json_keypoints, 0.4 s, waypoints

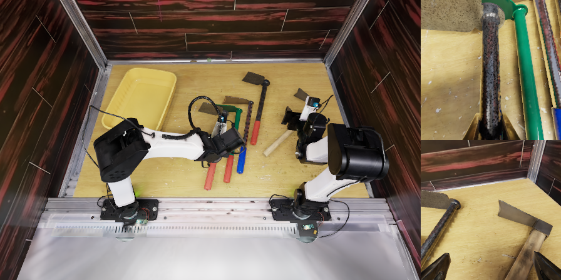R 369 -343 89, 95 -9 -29, -13 -99 -9, 89. L 250 -16 57, 65 -10 -75, -22 -97 -6, 22. Camera -169 -1 829, 48 2 -88, 0 -100 -2
{"right": {"points": [254.6, -331.3, 123.7, 375.8, -288.5, 94.1, 362.1, -396.6, 84.1]}, "left": {"points": [171.6, -4.2, 147.4, 244.9, -36.3, 55.6, 254.2, 4.5, 58.3]}}

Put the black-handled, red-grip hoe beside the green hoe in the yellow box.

{"left": {"points": [194.1, 12.7, 247.5, 274.6, -8.4, 160.5, 277.1, 11.4, 160.4]}}
